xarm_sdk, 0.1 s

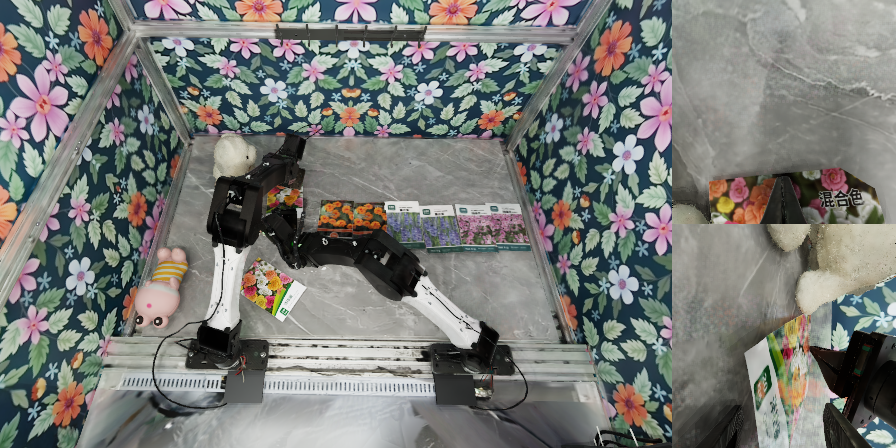R 404 204 35, 86 25 -44, 47 -4 88, 55. L 549 206 17, 49 16 -86, -12 -96 -25, 0. Camera -150 37 948, 50 0 -87, 2 -100 0
right.set_servo_cartesian([404.4, 204.0, 35.2, 116.7, -9.0, 101.8])
right.set_gripper_position(509)
left.set_servo_cartesian([549.1, 205.9, 16.9, -163.7, -26.8, -14.6])
left.set_gripper_position(0)

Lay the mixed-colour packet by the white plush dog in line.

right.set_servo_cartesian([423.3, 207.5, 33.5, 117.8, -7.3, 102.2])
right.set_gripper_position(280)
left.set_servo_cartesian([541.2, 206.6, 5.0, -164.3, -24.6, -14.3])
